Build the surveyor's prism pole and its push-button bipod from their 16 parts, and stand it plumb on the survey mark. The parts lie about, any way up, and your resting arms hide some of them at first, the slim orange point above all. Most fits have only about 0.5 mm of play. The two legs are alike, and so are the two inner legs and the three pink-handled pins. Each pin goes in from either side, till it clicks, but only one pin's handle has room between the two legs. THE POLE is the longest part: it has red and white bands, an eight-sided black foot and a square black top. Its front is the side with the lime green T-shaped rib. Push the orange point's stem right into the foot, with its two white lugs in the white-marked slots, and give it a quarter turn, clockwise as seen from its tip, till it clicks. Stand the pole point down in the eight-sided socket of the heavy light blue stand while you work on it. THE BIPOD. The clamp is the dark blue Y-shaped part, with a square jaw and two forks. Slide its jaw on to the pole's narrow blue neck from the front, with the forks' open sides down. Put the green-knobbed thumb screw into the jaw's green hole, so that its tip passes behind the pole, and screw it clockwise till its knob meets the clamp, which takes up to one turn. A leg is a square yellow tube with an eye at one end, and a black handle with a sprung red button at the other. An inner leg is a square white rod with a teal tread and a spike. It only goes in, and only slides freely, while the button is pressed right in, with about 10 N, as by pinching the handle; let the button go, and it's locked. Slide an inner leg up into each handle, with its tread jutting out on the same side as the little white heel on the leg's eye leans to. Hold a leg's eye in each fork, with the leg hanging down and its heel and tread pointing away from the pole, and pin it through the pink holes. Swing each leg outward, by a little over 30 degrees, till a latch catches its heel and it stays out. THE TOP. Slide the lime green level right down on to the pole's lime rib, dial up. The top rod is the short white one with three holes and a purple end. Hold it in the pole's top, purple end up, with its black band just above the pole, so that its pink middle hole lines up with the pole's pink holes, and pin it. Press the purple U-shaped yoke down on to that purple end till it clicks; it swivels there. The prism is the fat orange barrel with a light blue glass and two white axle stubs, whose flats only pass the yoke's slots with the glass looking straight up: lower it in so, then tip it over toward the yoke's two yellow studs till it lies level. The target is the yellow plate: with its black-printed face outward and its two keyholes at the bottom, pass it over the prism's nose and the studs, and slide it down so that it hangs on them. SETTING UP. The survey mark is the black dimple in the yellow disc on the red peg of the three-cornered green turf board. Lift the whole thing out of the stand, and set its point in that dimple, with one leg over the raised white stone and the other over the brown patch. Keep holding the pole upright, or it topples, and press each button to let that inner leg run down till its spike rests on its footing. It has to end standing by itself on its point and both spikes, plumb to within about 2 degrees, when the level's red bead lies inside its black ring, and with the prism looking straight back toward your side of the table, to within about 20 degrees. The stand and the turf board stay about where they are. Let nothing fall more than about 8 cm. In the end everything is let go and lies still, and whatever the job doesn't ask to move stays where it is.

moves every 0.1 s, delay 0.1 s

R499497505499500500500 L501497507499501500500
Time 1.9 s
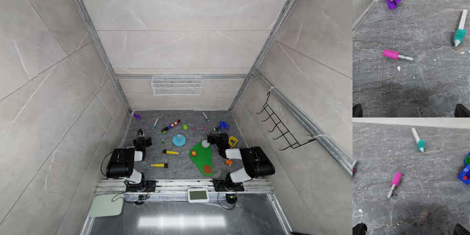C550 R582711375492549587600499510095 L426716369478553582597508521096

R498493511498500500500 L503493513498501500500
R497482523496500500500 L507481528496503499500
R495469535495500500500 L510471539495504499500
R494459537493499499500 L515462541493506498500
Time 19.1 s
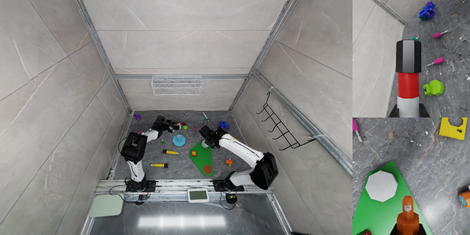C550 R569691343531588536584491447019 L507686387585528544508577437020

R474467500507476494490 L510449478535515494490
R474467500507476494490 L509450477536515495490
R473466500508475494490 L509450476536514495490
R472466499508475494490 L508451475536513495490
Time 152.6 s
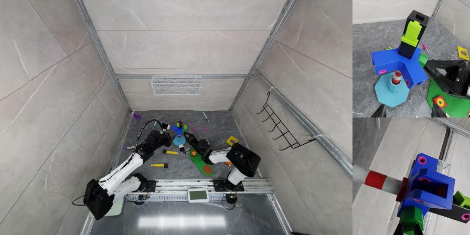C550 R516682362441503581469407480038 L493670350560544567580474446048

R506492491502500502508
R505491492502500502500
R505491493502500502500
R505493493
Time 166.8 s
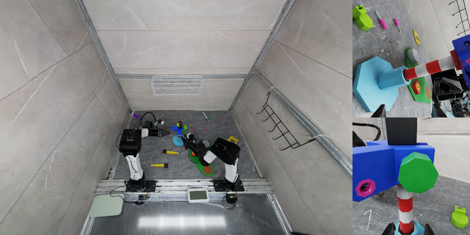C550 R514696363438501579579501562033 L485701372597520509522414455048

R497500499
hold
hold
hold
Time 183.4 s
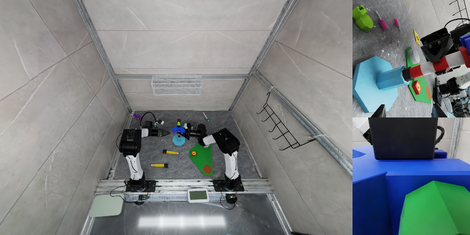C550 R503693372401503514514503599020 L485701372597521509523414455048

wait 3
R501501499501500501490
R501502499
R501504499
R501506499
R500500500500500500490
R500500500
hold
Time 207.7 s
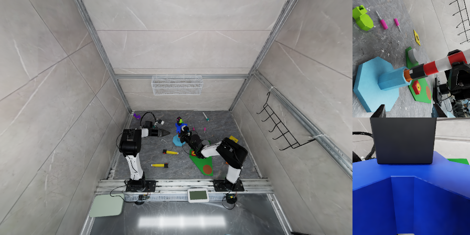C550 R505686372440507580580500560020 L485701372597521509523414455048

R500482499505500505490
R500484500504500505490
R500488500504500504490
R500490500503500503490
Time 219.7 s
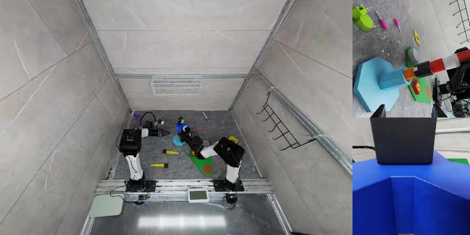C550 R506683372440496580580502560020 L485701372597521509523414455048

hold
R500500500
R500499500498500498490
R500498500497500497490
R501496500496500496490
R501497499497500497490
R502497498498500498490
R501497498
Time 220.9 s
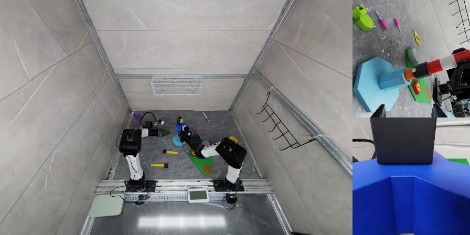C550 R505684372440502580580501560020 L485701372597521509523414455048

R501494499
hold
hold
R500502499
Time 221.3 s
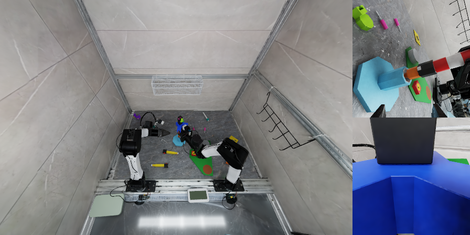C550 R506682372440501580580501560020 L485701372597521509523414455048

R500502499
R500502500
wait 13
R500502500
R500504500
R500506500
R500508500
R500510500
R500511500
R500512499
R500511499
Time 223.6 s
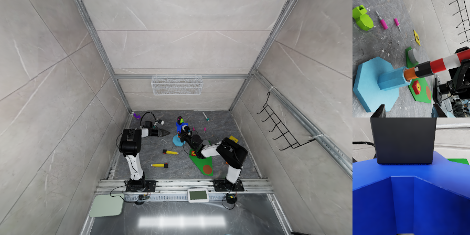C550 R505683372440501580580501560020 L485701372597521509523414455048

R501511499
R501512499
R501512499
R501512499
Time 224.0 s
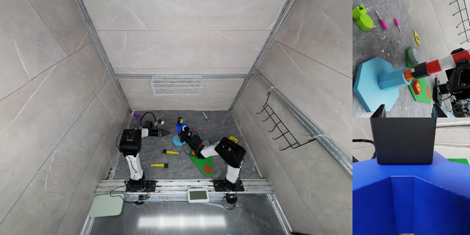C550 R505685372440501580580501560020 L485701372597521509523414455048

R502511499
R501511498
R501511498
R501511498
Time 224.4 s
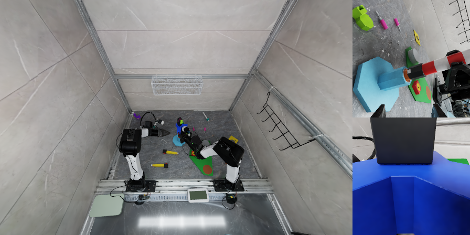C550 R505687372440501580580501560020 L485701372597521509523414455048

R501512499
R501512498
R501512499
R500500500
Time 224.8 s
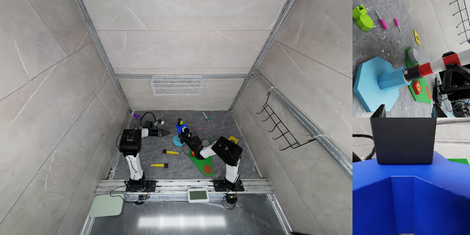C550 R505689372440501580580501560020 L485701372597521509523414455048

R500500500
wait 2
R500499500
R501498500
R501497499
R501496499
R501496499
R501496499
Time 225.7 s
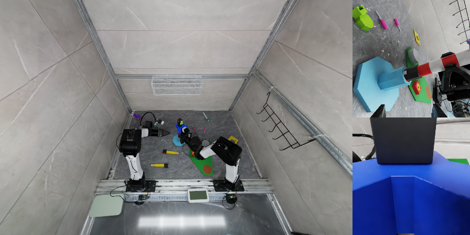C550 R505689372440501580580501560020 L485701372597521509523414455048

R501495499
R501495499
R501495499
R501497499
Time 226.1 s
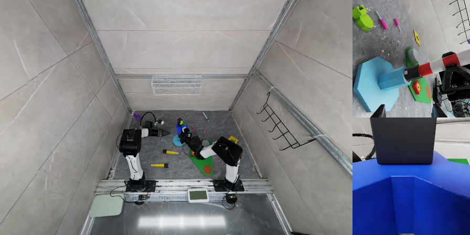C550 R506688372440501580580501560020 L485701372597521509523414455048

hold
R501502499
R500502499
R500502499
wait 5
R500501500
hold
R500503501
R500505501
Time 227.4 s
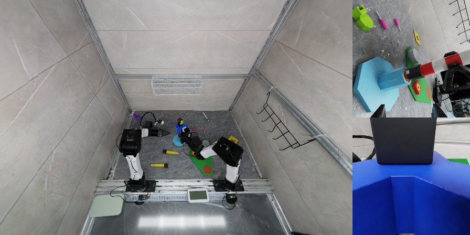C550 R506688372440501580580501560020 L485701372597521509523414455048

R500506501
R500508500
R500510500
R500512501
R499513501
R499514501
R500512501
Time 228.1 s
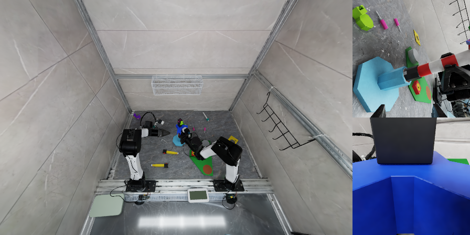C550 R506690372440502580580501560020 L485701372597521509523414455048

R500512500
R500511500
R500512501
R500513501
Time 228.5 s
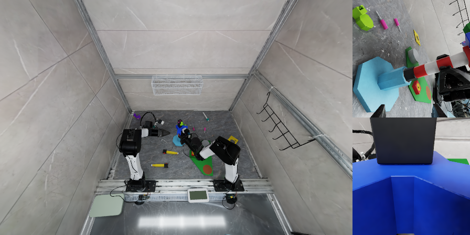C550 R506691372440501580580501560020 L485701372597521509523414455048

R500513501
R500512501
R500511500
R500509500
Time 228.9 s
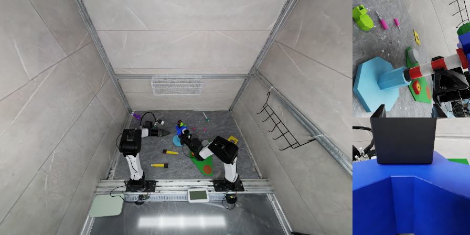C550 R506694372440502580580501560020 L485701372597521509523414455048

R500508500
R500507500
R500507500
R500507500
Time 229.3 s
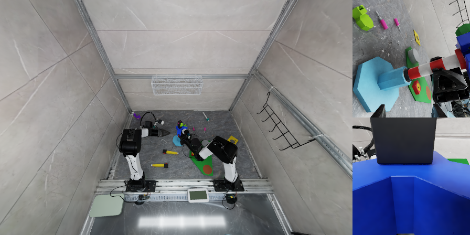C550 R506694372440501580580501560020 L485701372597521509523414455048

R500508500
R500507500
R500503501
hold
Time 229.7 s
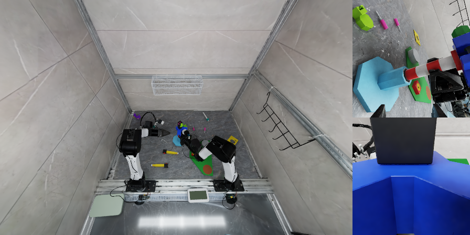C550 R506696372440501580580501560020 L485701372597521509523414455048

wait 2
R500502500
R500502500
R500502500500500499514
R500502500499500499514
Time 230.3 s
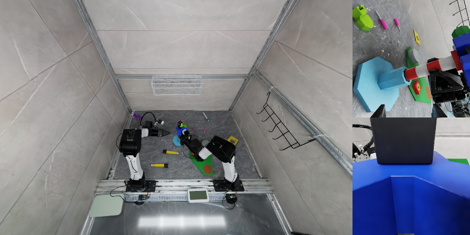C550 R506696372440500580580501560020 L485701372597521509523414455048

R500502500499500499512
R500506500
R500507500498500498500
R500507500498500498500
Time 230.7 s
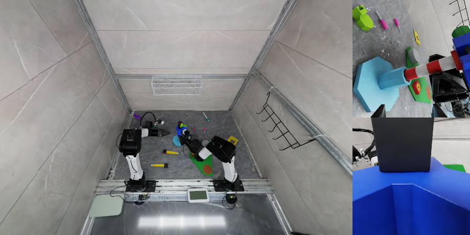C550 R506694372440498580580501560032 L485701372597521509523414455048

R501507499498500498500 L499501497502500502500
R502507498498500498500 L499502495504501503500
R504507494 L499503488509502507489
R507507490498500498500 L498504482513503511489
R512507484 L498504476517505514494
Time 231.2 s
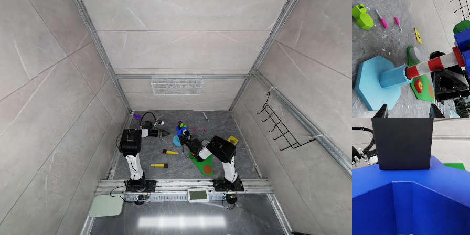C550 R507696371440500580580501560032 L485703370597524509525417450038

R514501480 L498503474520507516500
R522492480499501499500 L498505473520508517500
R528483483500502499500 L498507472519509518500
R536479491498504497500 L497509472518510518500
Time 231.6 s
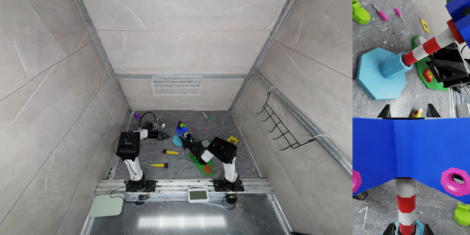C550 R512699365440506580580500560032 L485702364594534508531430435037

R542486498494506493500 L497508473518511518500
R535498502493505491500 L497507479513509514500
R535506503489505489500 L496508479513510514500
R536514502486505486500 L496508477514511514500
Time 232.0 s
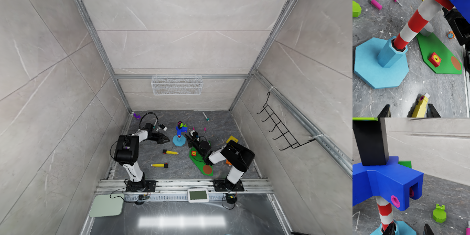C550 R523690365446507584584500554032 L485704358589546506533447422037

R529516500487503488500 L496507480510509511500
R529514507487505489500 L497505479511511512500
R528518514484505488500 L496506479512512513500
R524516513486505490500 L497505481509510511500
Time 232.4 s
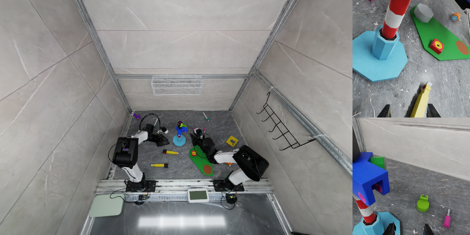C550 R534692368454522586588497548032 L484705353584555503529461412037

R522504521488506492500 L496505481509510511500
R519501524488506493500 L495506481509511511500
R519501527488507493500 L495506480508511511500
R524500530488509493500 L496506479509513511500
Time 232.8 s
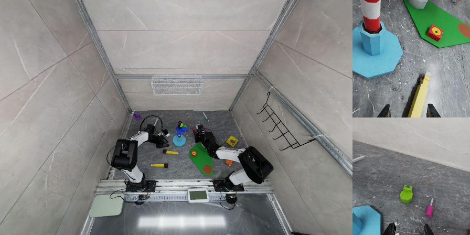C550 R540690376462531587591496541032 L484706349579561501523471407037

R522505526487508493500 L496506479508513511500
R521509524486508493500 L496506479507512511500
R518512519487507494500 L497508480508514513500
R516512514488506495500 L498509482508515515500
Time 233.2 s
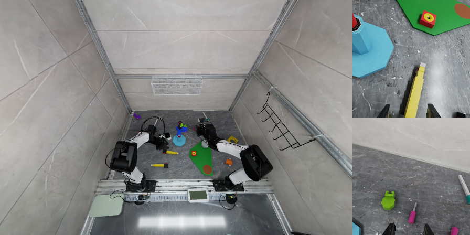C550 R547688386473540587595495532032 L484707345573568498512483402037

R512511508491504496500 L498508486506511513500
R509509503493503497500 L499509490506511514500
R505507501496502498500 L500507494507510514500
R504505501497501499500 L501506496507509514500
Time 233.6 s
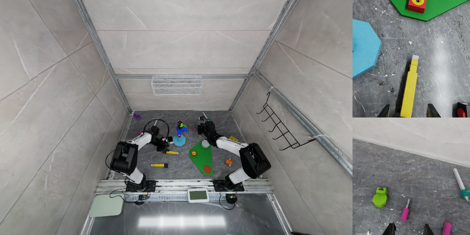C550 R549690388476546585595494530032 L486710341564577493501490400037

R503503501 L501505499507508513500
R503502501 L500505501507507513500
R502501501 L500505501507508513500
L499504501505506510500
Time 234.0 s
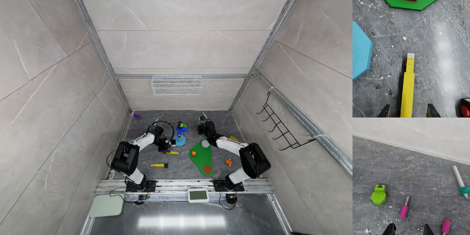C550 R549690388477547585595493530032 L488712340556583493493496400037

L498504501504505509500
L498505500503504509500
L498504500502503507500
L497503500501502506500
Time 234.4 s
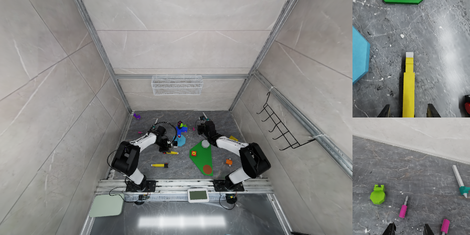C550 R550690388477548585595493529032 L488712340550586494488500401037

L496503501500500504500
L496502501500500504500
L497502500500500503500
L497502500500500503500
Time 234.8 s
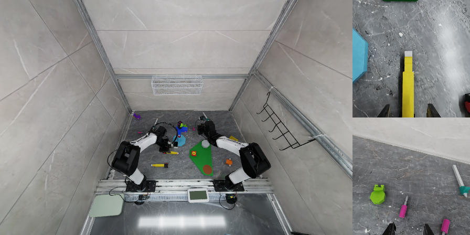C550 R550690388477548585595494529032 L488713339548587494487501401037

L498501500
hold
hold
hold
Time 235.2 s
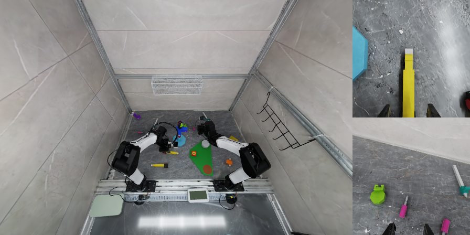C550 R550690388477548585595494529032 L487713340546588494487501401037

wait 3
L503507500
L505514500
L507522499
L507525499
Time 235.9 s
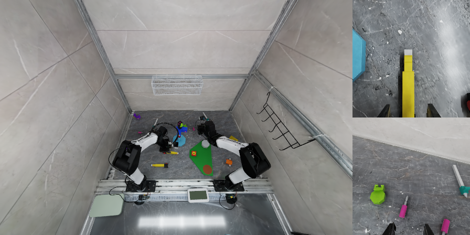C550 R550690388477548585595494529032 L489716340546589493485500401037

L506524499
L505518501
L505515502
L504513502
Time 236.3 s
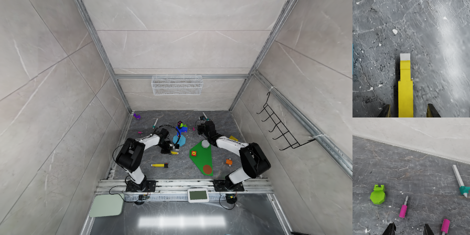C550 R550690388477548585595494529032 L491721339546589493485500401037

L503513500
L502513499
L502513499
L502513499
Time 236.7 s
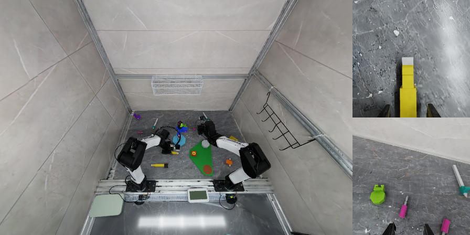C550 R550690388477548585595494529032 L492724339546589493485500401037

L501511499
L500508499
L499506499
L499505498
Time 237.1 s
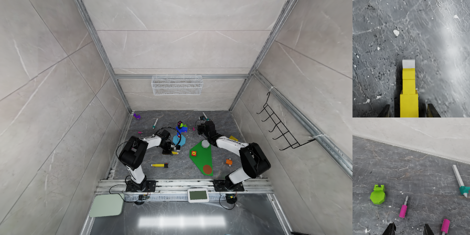C550 R550690388477548585595494529032 L492726340546589494485501401037

L498505497
L498504498
L499502499
hold
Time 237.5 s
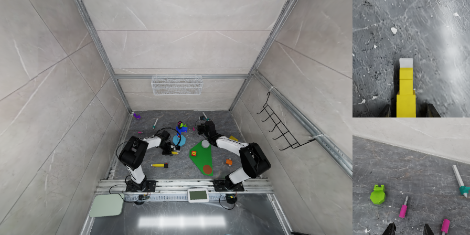C550 R550690388477548585595494529032 L492727339546589494486500401037

hold
hold
hold
L500500500500500500463
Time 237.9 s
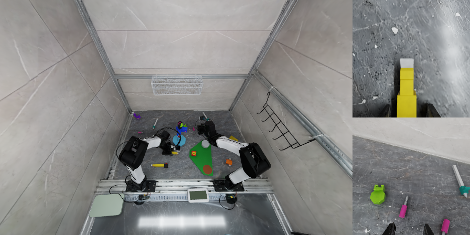C550 R550690388477548585595494529032 L492727339546588494486500401037

L500500500500500500463
L500500500500500500485
L500500500499500500485
L500500500499500500485
R498496498501498500500 L500494500
R496493495502496500500 L500489499
R492483488506490500535 L499477499
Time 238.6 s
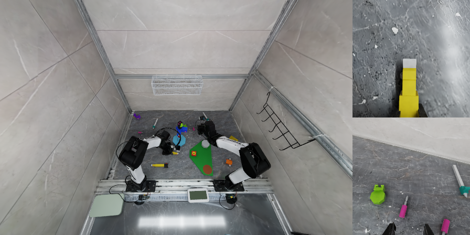C550 R550690388477548585595494529032 L492727339546589494486500401017

R488474481510485500535 L499464501
R485466474514481499519 L494453503500495497490
R484464471516478498500 L489448504500491495490
R481468471516477497500 L481451500497485492490
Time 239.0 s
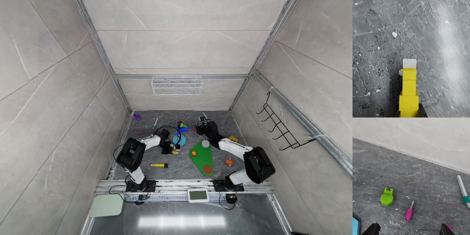C550 R546682383465539585591491541066 L491718339546588495489500401017

R480471471517477496500 L476455497493481490490
R478477471517477496500 L478458496492479488490
R476481471517477495500 L481460493491479487490
R473484472517476495500 L490465493490479487490
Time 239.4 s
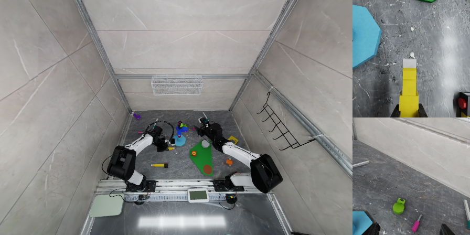C550 R541674377449527582580481557066 L482707340553585502511496401017

R472485472518476495500 L496468494489479486490
R472486472519477495500 L503471497489478486490
R471486470520477495500 L507472500489478486490
R470485470521477495500 L509471502489477486490
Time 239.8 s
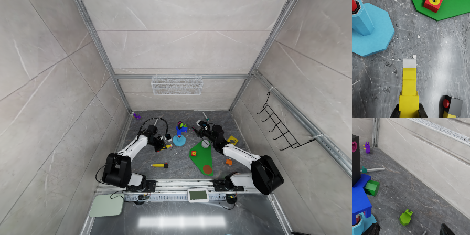C550 R536670372436518575569470566066 L480701340559580506529486405017

R471485470521477495500 L509470505490477485490
R471487470521478495500 L509469507491477484490
R472491470521479495500 L509468509491478483490
R472495470521479495500 L510468510491478483490
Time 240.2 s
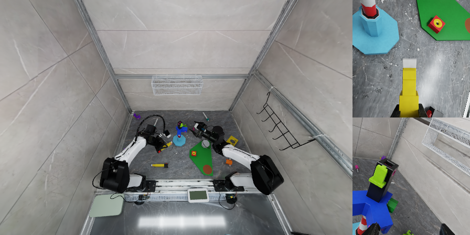C550 R528664366423506563554454570066 L482695341565575511547472417017

R473498470520480495500 L510467510491479482490
R473497470521480496500 L510466511491480482490
R473496469521481496500 L510465511491480481490
R474495470522481497500 L509465511490481481490
